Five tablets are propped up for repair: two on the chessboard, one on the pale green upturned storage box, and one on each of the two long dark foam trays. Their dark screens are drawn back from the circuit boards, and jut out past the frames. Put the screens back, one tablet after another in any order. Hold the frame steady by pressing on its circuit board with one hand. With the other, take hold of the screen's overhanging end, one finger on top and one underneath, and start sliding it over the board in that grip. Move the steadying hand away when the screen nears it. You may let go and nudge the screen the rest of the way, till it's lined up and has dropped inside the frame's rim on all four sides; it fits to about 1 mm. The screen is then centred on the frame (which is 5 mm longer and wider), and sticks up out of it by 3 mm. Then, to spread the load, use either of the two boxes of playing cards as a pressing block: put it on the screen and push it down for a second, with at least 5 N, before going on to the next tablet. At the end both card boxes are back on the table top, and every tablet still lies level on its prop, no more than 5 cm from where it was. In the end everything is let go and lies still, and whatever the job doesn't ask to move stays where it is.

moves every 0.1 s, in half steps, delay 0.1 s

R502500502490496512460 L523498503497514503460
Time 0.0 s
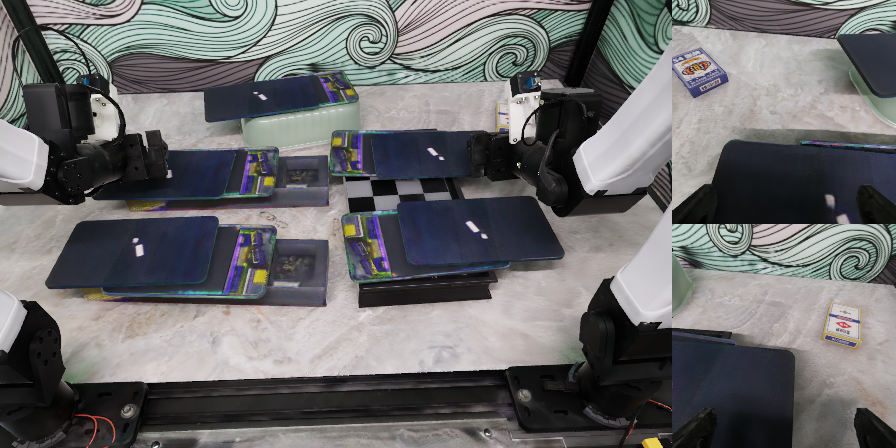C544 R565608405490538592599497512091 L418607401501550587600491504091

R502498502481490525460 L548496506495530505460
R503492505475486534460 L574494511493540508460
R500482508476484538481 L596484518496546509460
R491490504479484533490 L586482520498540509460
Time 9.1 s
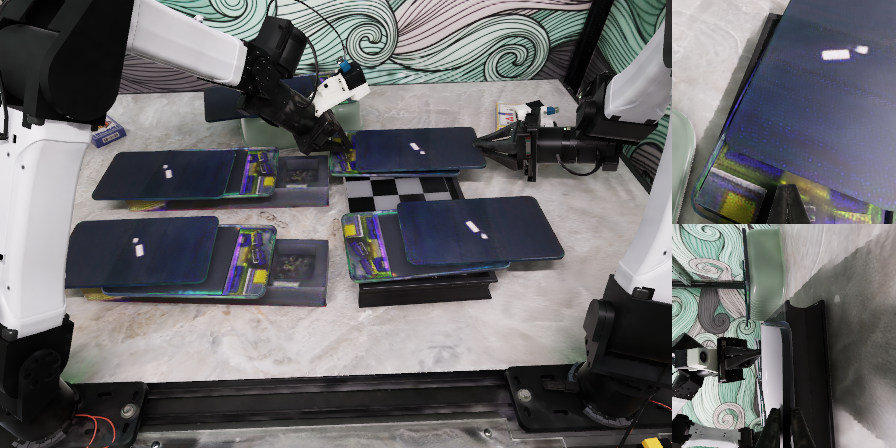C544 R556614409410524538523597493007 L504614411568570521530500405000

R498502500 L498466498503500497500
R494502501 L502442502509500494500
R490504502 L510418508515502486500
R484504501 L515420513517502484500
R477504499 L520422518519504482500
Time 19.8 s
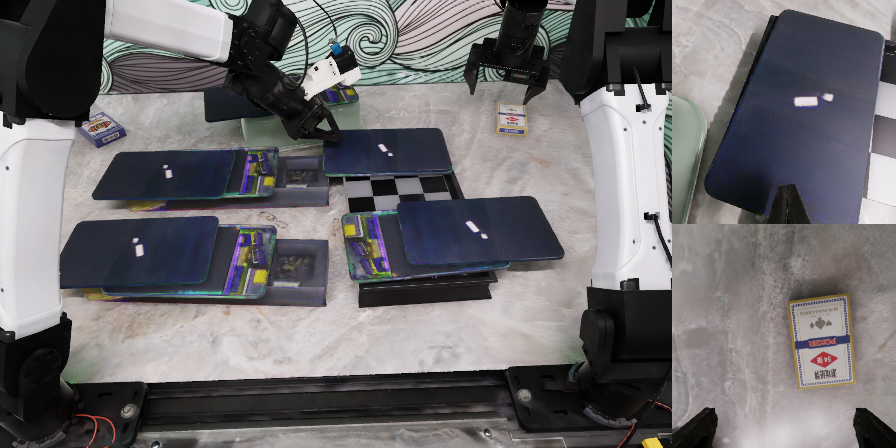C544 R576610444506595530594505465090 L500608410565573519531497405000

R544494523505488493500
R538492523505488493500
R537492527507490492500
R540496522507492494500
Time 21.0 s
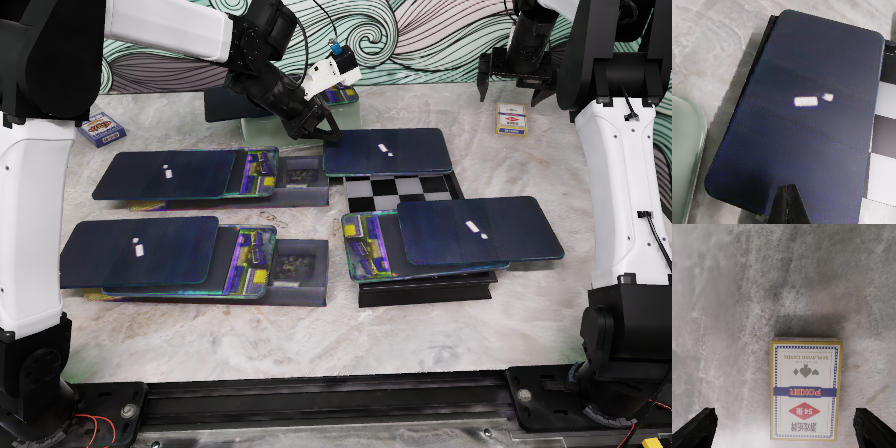C544 R582616449504595530598503478090 L500608410565573519531497405000

R529482512507502494500
R529482510507502494500
R524484509507502494500
R518486508505502497500
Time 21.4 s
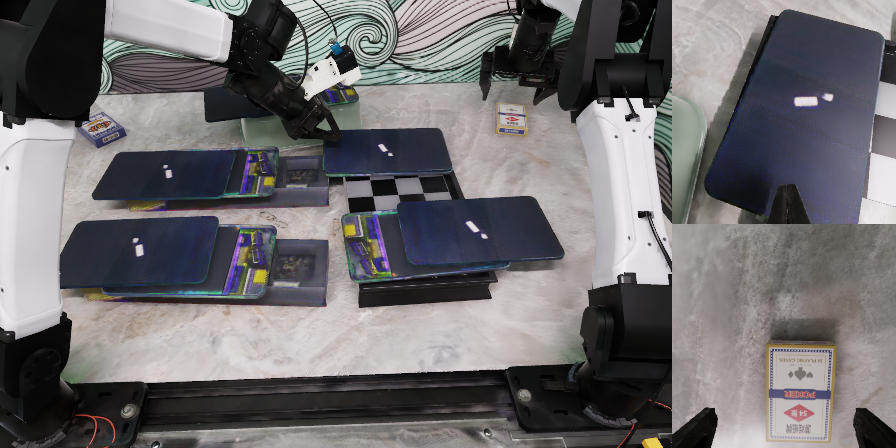C544 R584615450504595531598503478090 L500608410565573519531497405000

R508488508505502497500
R504488507
R501492506
R501492504
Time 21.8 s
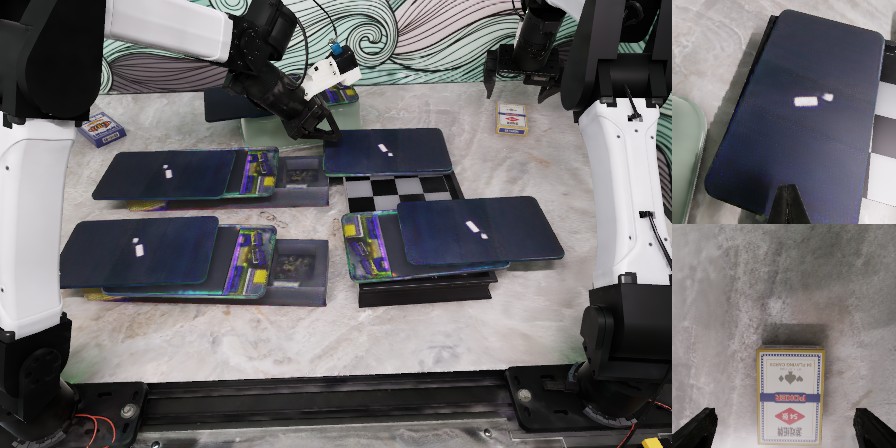C544 R586615450505595532597502478090 L500608410565573519531497405000

R498494502
R498494502
R498496500
R500496500
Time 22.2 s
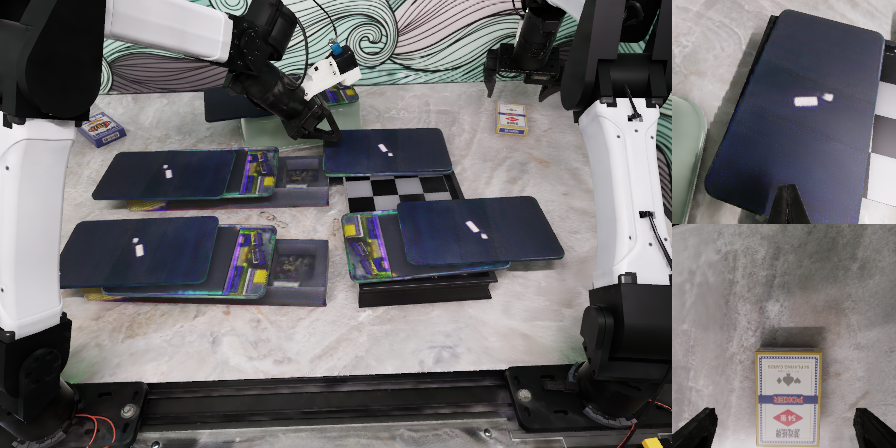C544 R586614451506594533597502477090 L500608410565573519531497405000

R500496500
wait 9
R499516496
R501532494496500501500
R500542492
R499526496
R499526496
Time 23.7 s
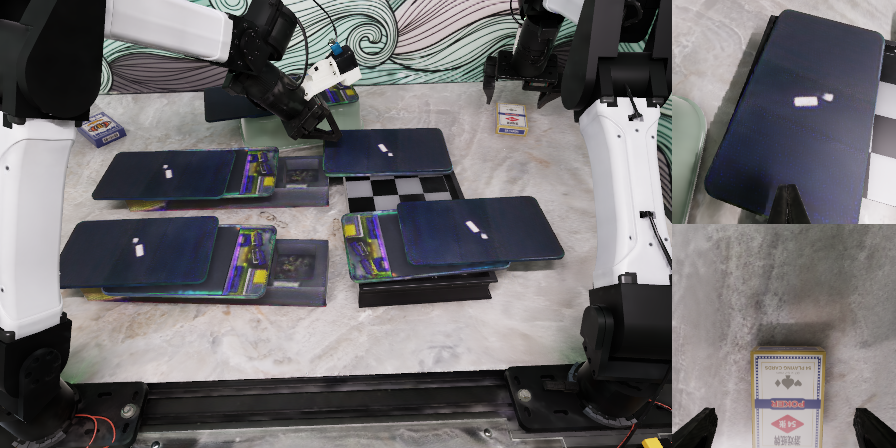C544 R586618450506595531597501477090 L500608410565573519531497405000

R500518500500500502500
R500514500
R500510502
R500518498
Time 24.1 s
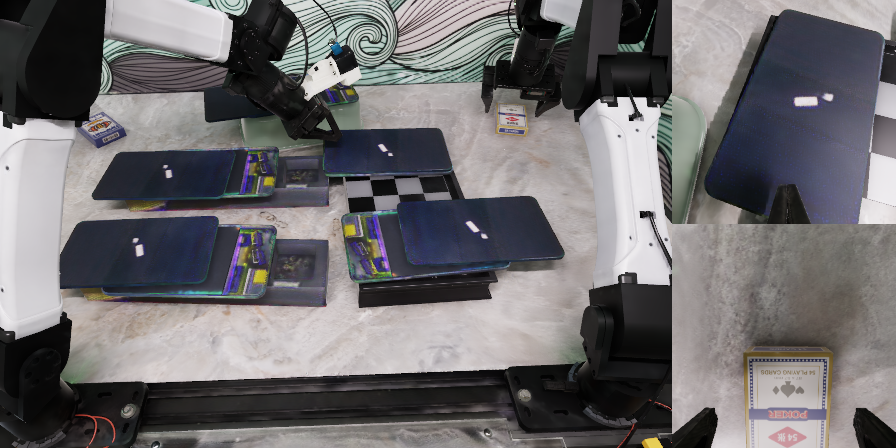C544 R586622449506595530597501477090 L500608410565573519531497405000

R501520496
R501516496500500502500
R500504500
hold
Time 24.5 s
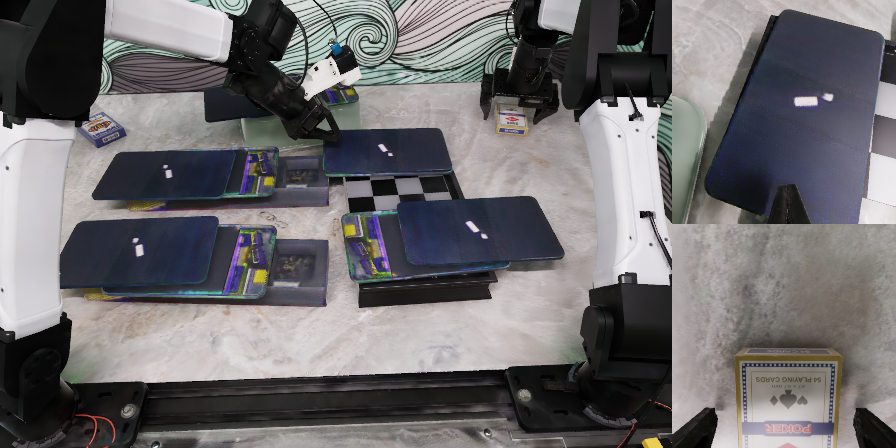C544 R586626449506595529597501477090 L500608410565573519531497405000

hold
hold
R501498496
R501496496
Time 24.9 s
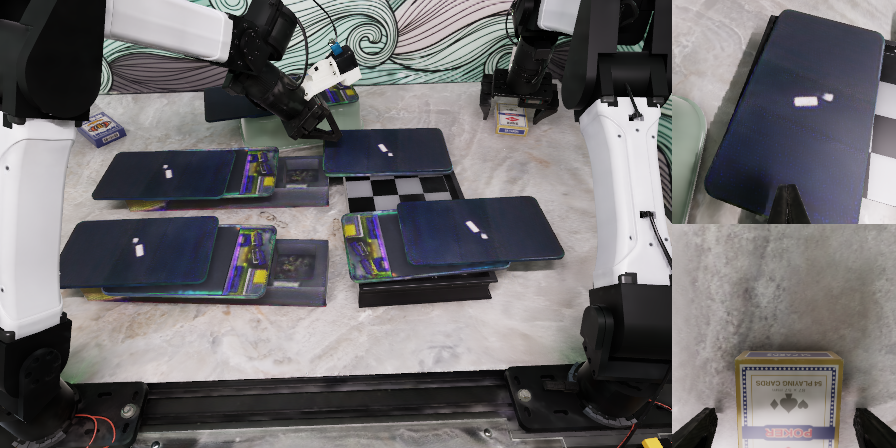C544 R586626449506595530597501477090 L500608410565573519531497405000

R502494500
R502492502
R500496502
hold
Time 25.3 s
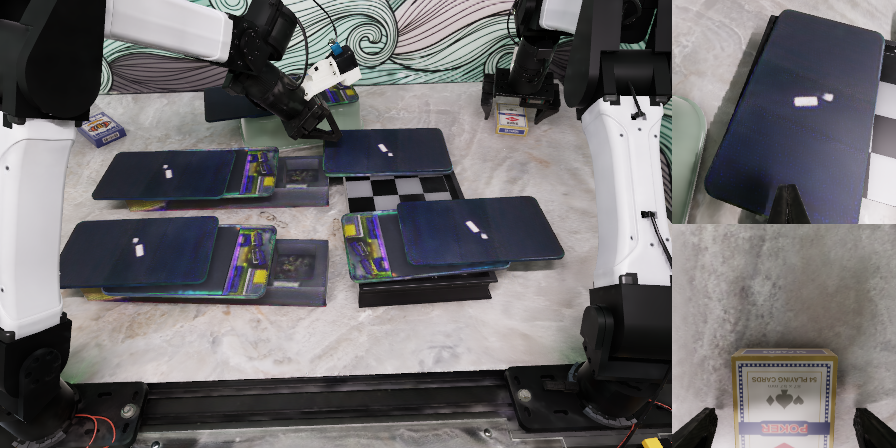C544 R586625449506595530597501477090 L500608410565573519531497405000

hold
hold
hold
R498502498498500500460 L505498474
R498502498498500500460 L509496447
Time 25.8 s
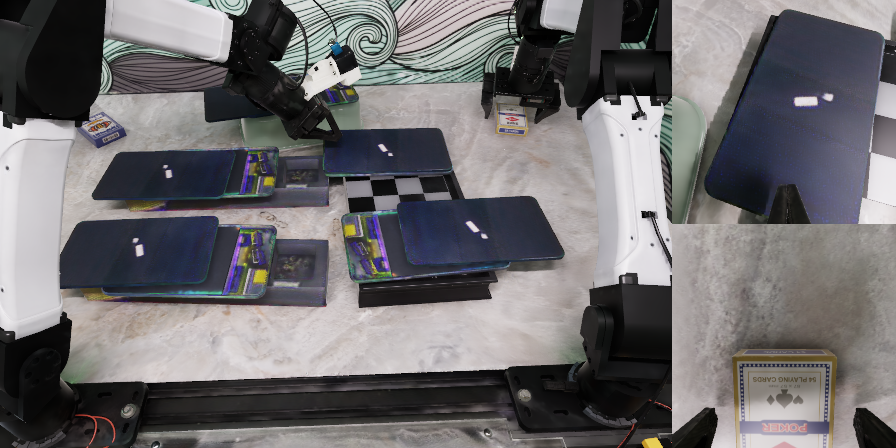C544 R586625449506595530597502477081 L500608409565574518531496405000

R498502498498500500474 L511488426
R498502498498500500490 L524464421507502496500
R498502500498500500490 L529448434513502493500
R498502500498500500490 L526452439513500493500
